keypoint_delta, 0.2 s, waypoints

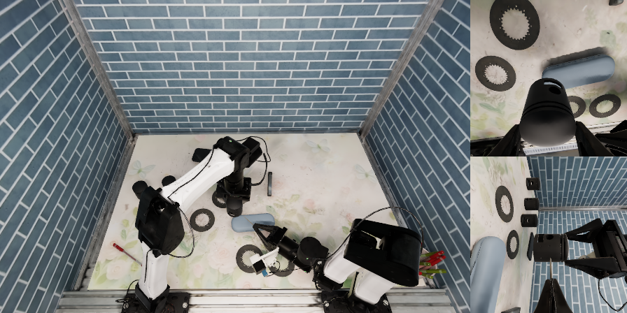R 69 757 328, -79 6 62, -6 -100 2, 2. L -5 720 411, 1 100 0, 99 -1 -12, 56. Camera 889, 0 77 64, 100 0 0

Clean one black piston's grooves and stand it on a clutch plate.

R437495487591485572593494571 L500505535444501482544499512
